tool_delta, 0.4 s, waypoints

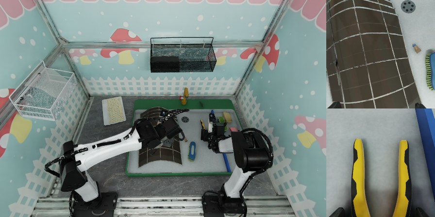R 300 857 521, 0 65 76, 100 0 1, 72. L 6 655 377, 13 81 58, 97 0 -22, 72. Camera 878, 1 77 64, 100 -2 0

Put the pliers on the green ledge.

R500500500500500500481 L500500500500500500492
